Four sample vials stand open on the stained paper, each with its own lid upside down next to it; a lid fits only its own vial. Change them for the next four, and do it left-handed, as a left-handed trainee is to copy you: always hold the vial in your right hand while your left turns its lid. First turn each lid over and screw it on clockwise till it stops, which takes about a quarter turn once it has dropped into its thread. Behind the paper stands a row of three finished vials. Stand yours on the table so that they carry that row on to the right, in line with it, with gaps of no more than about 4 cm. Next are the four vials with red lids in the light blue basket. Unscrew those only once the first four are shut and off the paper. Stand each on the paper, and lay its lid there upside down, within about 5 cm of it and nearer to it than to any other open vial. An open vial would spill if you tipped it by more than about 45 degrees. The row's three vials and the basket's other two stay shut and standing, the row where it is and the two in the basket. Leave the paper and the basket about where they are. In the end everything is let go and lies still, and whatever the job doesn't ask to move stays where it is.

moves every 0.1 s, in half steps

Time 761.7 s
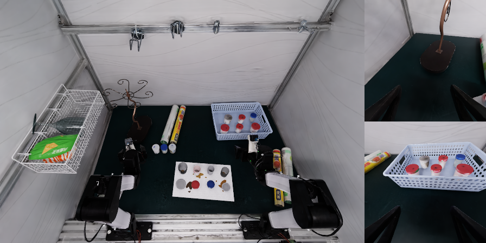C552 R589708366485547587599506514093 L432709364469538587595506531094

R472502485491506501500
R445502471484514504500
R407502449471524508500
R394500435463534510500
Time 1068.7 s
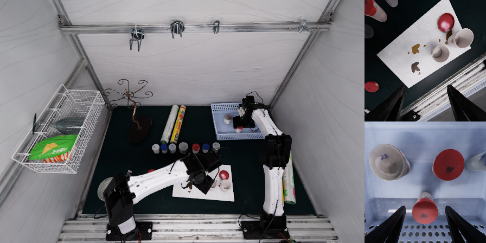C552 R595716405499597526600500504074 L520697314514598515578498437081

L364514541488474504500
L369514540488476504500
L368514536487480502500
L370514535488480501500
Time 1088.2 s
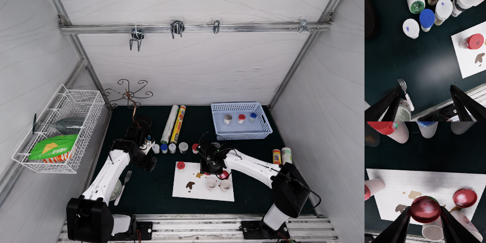C552 R538715332492599514600509496052 L458698336514597520589496455093

R542566500502510476490 L460502462478488524500
R527558500502506486490 L477498472487494512500
R519548499501504492490 L486496478490496507500
R513530501501504494490 L492496481492498506500
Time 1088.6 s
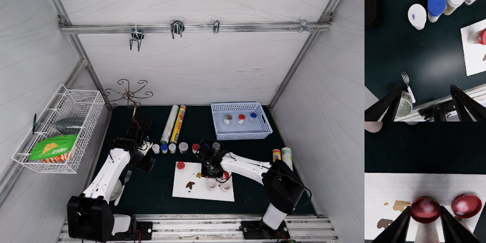C552 R540724332498599515600503494052 L455698334508598516591500458093

R512520499 L494496482494500505500
R513512498501502494490 L495496486495500504500
R517508493500502493490 L497498490
R519506492497502492490 L499496496
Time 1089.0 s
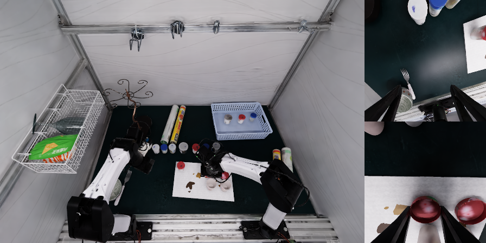C552 R540725333497598517600504494052 L454698332506599513591500459093

R519506492497502492490
R519504489497502492490
R519506489497502492490
R517504490497502492490
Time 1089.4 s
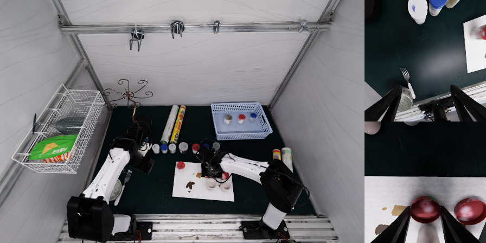C552 R540725333498599517600503493052 L454698332506599513591500459093

R513502493496502495490
R509500496
R505500496
hold
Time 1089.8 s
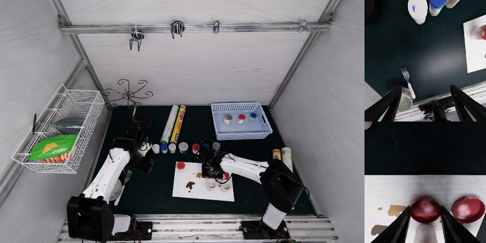C552 R542726332500599516600501493052 L454698332506599513591500459093

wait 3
R497498502
R497498502
R497498502
R497498502
R497498502
R497498502
R498498504
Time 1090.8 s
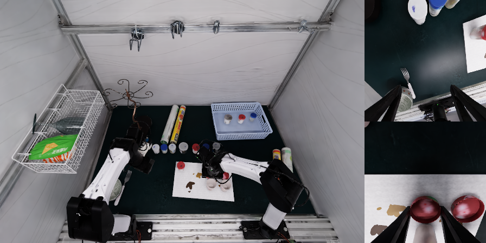C552 R542726332500599516600501493052 L454697332506599513591500459093

hold
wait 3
R500502500
R499506498
R499506498500498500518
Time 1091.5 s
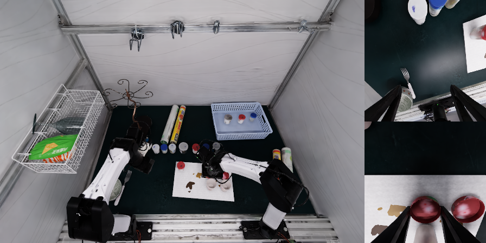C552 R542726332500599516600501493054 L454697332506599513591500459093

R500504500500498500518
R500504500501500502513
hold
hold
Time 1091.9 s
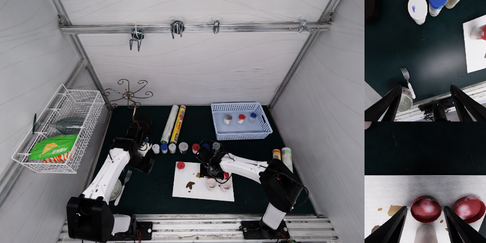C552 R541726333500599516600501493068 L454697332506599513591500459093

hold
R503490498 L531504505496508501500
R505476496 L561506510494516502500
R504450495 L604510519491526504492
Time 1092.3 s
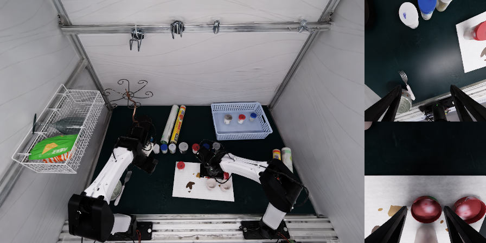C552 R542726332501599515600501493068 L461697333506599513588500452092

R502424496 L625516523489528508492
R498402504505496504500 L636518525487528509490
R502394506510492507500 L635520526485528511494
R513408515523476515500 L626518525487526512492
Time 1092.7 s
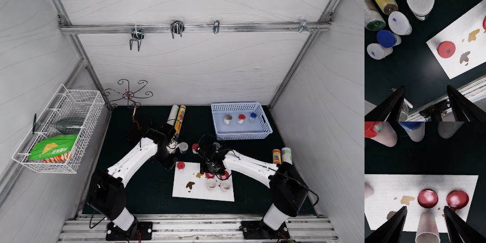C552 R540714334497598519600504495068 L485699337506600507575500434080

R520422525536460523500 L621520521487526512495
R526434543555444535500 L588518513487520512495
R518440556566430544500 L558518505488514511500
R501438570577420553500 L518516497489504513500
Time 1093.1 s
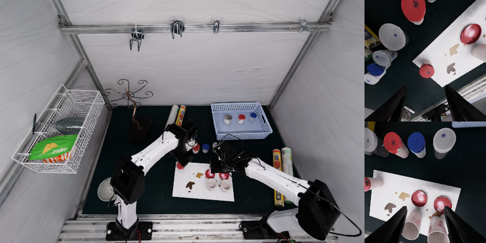C552 R550708337478591536597517517068 L502700341505600504566500425074

R486428579585412557500 L498514494491500511500
R475418582592408559500 L490514493491498509500
R470406578598402560500 L491516494493498507500
R467396571603400561500 L492516496493498507500
